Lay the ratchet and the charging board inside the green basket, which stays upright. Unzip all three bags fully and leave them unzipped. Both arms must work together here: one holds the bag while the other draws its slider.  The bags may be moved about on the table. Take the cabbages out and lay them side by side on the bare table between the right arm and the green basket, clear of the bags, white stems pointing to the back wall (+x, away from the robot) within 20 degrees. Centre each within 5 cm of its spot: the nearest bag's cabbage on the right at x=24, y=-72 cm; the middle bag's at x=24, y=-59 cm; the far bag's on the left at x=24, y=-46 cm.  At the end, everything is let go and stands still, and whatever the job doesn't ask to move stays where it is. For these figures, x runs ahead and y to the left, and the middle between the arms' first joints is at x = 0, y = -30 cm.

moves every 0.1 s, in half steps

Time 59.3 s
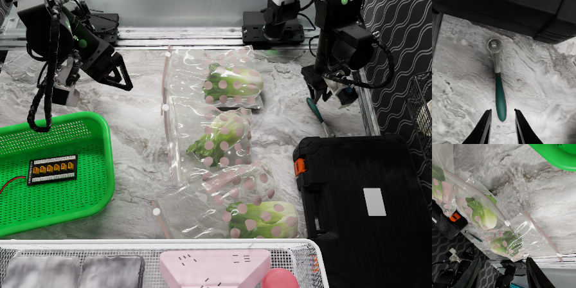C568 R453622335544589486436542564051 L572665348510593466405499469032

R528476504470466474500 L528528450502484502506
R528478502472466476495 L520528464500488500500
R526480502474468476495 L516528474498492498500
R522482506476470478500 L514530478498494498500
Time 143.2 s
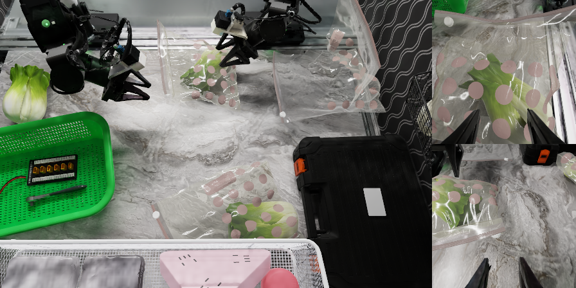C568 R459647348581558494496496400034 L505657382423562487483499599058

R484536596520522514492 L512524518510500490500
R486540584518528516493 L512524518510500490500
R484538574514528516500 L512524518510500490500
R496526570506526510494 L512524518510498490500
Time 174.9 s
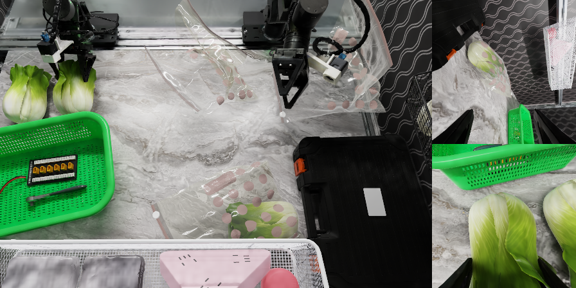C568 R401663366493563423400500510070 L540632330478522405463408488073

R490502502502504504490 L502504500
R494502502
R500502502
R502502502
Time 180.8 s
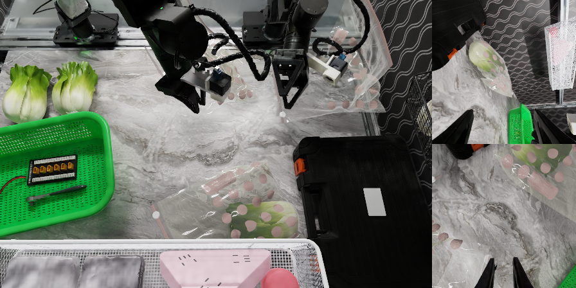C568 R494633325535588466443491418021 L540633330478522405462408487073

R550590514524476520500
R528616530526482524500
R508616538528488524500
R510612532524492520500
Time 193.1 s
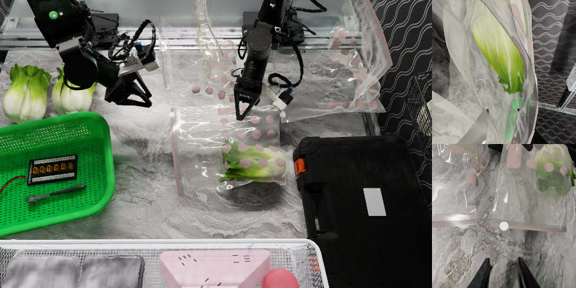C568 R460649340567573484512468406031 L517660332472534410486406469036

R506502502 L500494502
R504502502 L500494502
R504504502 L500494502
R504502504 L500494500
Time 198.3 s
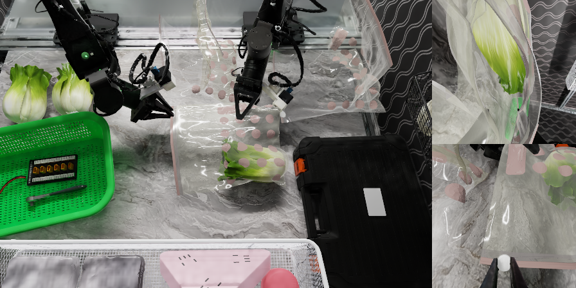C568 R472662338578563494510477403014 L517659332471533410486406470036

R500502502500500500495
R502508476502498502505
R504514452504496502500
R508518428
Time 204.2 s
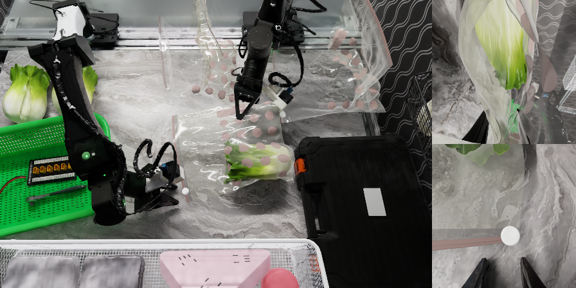C568 R475676286574567494512479403039 L517658332471532410488405471035

R530458508498494486500 L500504502
R538454512498492486500 L500504502
R534456510496494486500 L498504502
R508440510498496488500 L498504502
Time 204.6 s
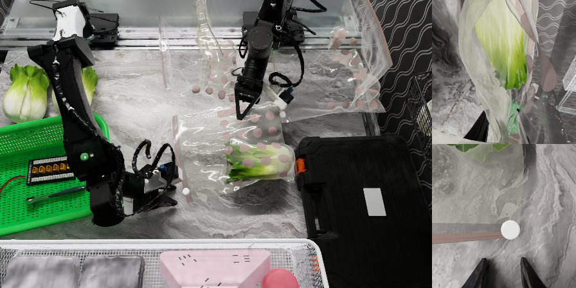C568 R475676286574567495511480403039 L517658332471532410488405471035

R480428510500498492500 L498504504
R466422508500500494500 L496504502
R464412528506506502495 L498504502502502498538
R460410546512512510495 L498504502502502498538
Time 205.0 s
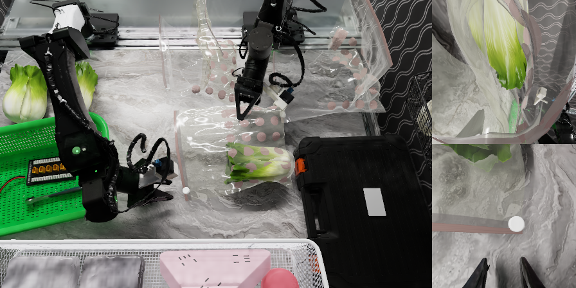C568 R472670290572569497510485402036 L518660332472535410485406468059

R472424542510510510500 L494496502500502502524
R478426544510514514493 L488482496494504506500
R484436556514516518493 L488478496492504508500
R488444574518518522490 L496468518492502506500
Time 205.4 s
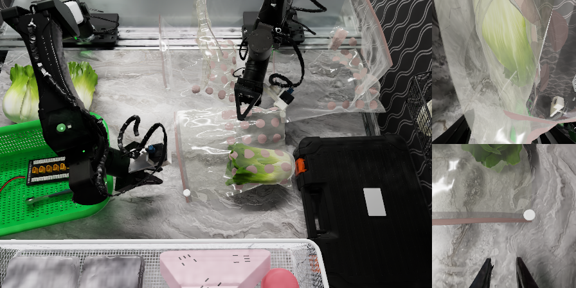C568 R467663295567574497505491401029 L518662333473537411483407467071

R496436578516518522493 L502458540492502506500
R498458578510514516494 L510448544494508498500
R494488576508512510500 L512452536500514488500
R492510564506510506500 L510474526506516482500
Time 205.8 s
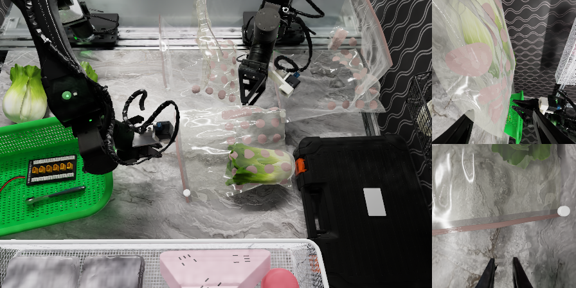C568 R467659310557582501500501400021 L519651338470528409484404475071

R498504528500506502500 L508488518514522470500
R506488500494504498500 L504488506516530462500
R508474488490502494500 L502476496514536456500
R508472490492502494500 L502472494512540454500
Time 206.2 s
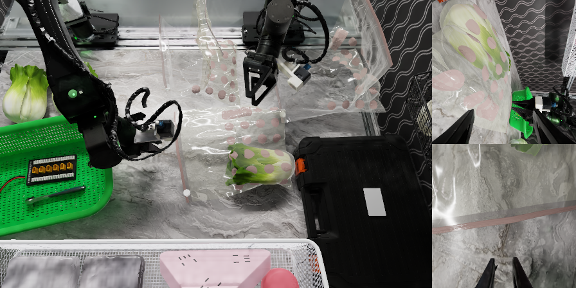C568 R465663314554584502497505400021 L523644338467536413466409476071

R508472494492500494500 L498484496514542452500
R506474496492500494500 L500492494514544454500
R506474496494500494500 L502492490512544454500
R506478498496500494500 L504494484510544454500
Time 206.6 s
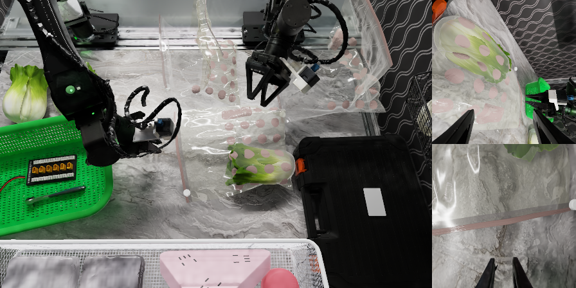C568 R466661313555583500496502400021 L525641335463547420445419478071

R504490500 L504494482506546456495
R504498502 L506494478504546456495
R504502504 L508494476504544456494
R502502504 L508492474502544458500
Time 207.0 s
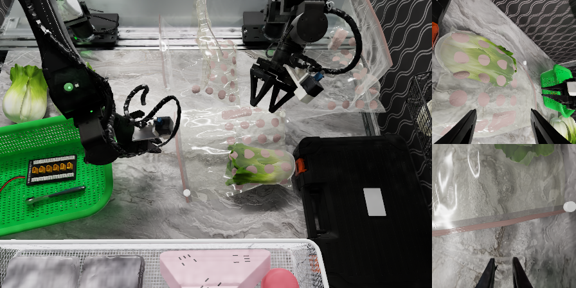C568 R466659313556583498496501400021 L528640330461560430424436489065

R502502504 L510488472502544458500
R502502504 L514490472502542458500
R500504502 L514492472502542458495
L516492472504542458495
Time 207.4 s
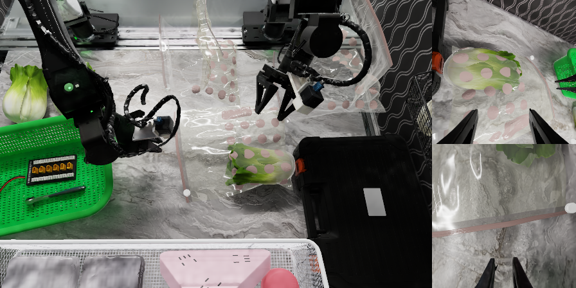C568 R466659313557582499496501400021 L531639324462568438411454504061

L516496472504542458495
L518500470504540456500
L518512470504538456500
L518520468504538456500
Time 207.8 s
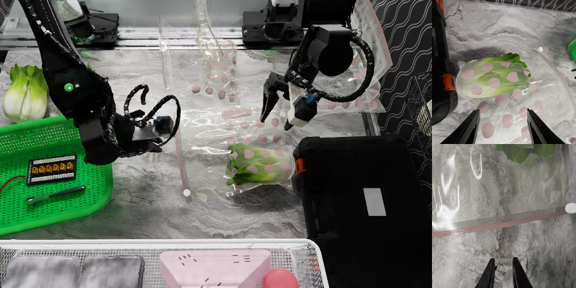C568 R466659313557582499496501400021 L533639318466577446406473521058

L512542464504536456500
L506554462504536456500
L502546472504526468500
L498540476502522474500
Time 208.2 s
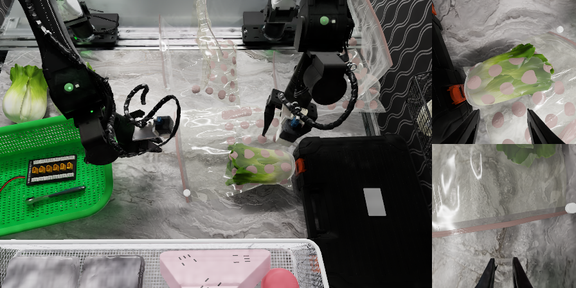C568 R466659313557582499496501400021 L535648314473584454407490535058

L498530476498516482500
L496528474496514484500
L494526472496512488500
L494520478496508492500
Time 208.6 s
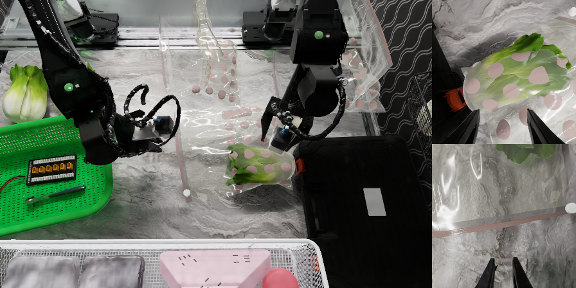C568 R466659313557582499496501400021 L536653313477587456409497541058

L494514484498504496500
L496516490
L494522494504502500500
L494528498506502500500
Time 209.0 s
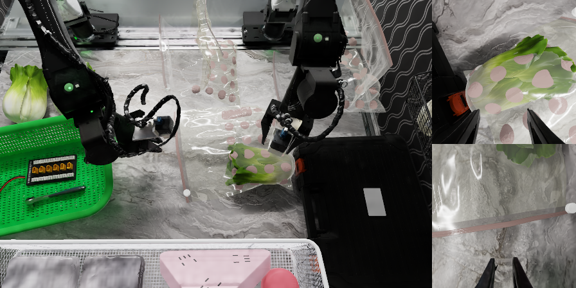C568 R466659313557582499496501400021 L536654312478586455409499542058

L494534500508502500500
L494534504510502500500
L494534506510500500500
L494534508512500500500
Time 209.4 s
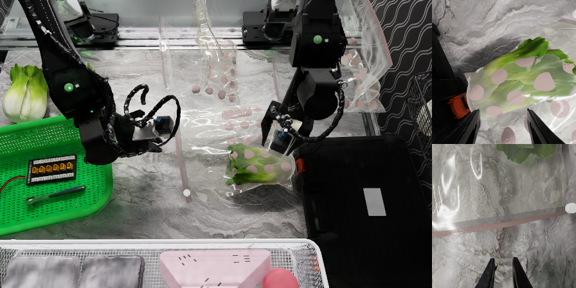C568 R466659313557582499496501400021 L536654311478586454409499542058

L494534510512500500500
L494532510512500500500
L494532510512500500500
L494532510512500500500
L494528512512500500500
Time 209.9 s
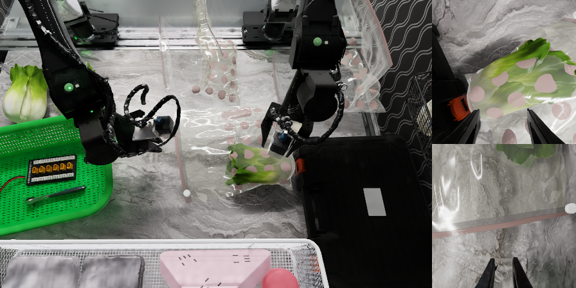C568 R466659313557582499496501400021 L536654310478586454409499542058

L494528514512500500500
L494528514510500500500
L494528514510500500500
L494528514510502500500
L494528514510502500500
L494528514510500500500
L496528514510500500500
L496528514510500500500
L494528514510500500500
R520512492498506500500 L496528514510500500500
R538522482496512500500 L496528514510500500500
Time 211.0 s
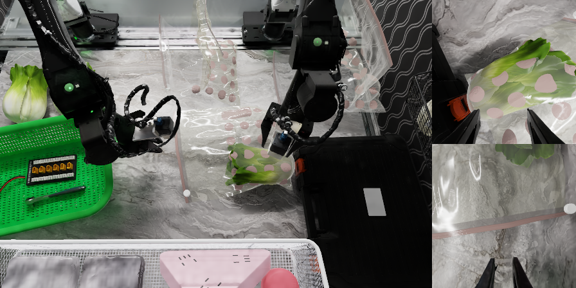C568 R467659313557582499496501400021 L536654310478586454409499542058

R554534486498514500500 L494528514510500500500
R562544492500512502500 L496528514510500500500
R564544498502508500500 L496528514510500500500
R564538500502506498500 L496528514510500500500
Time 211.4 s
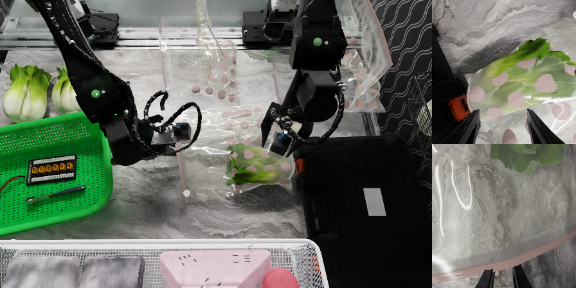C568 R476666314558582498492503400021 L536654310478586454409499542058

R562504498498502488500 L494528514510500500500
R562470496496500480500 L496528514510500500500
R548422490492502468500 L496528514510500500500
R548386488490502456500 L496528514510500500500
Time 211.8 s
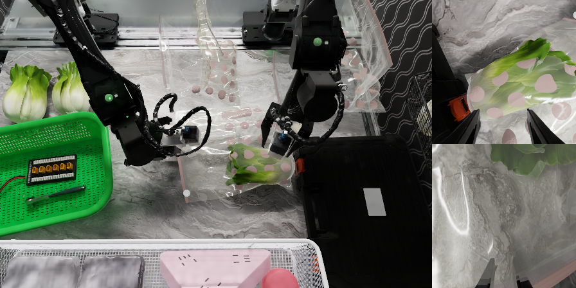C568 R480669315559581499490506401021 L536654310478586454409499542058

R558352488488500444500 L494528514510500500500
R556354488484498448500 L494528514510500500500
R566332488480496444500 L494528514510500500500
R562364496482492454500 L494528514510500500500
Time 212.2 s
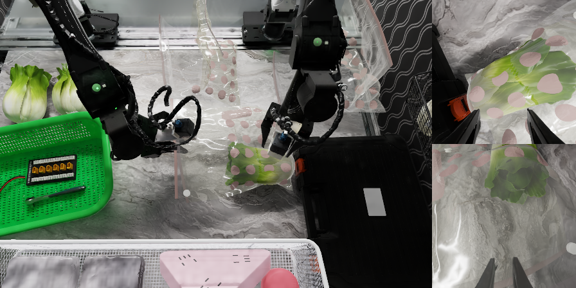C568 R483658312570571495487506401021 L536654310478586454409499542058

R560370504486494456500 L494528514510500500500
R556372504488498454500 L494528514510500500500
R560368506490500454500 L494528514510500500500
R564362510490500454500 L494528514510500500500
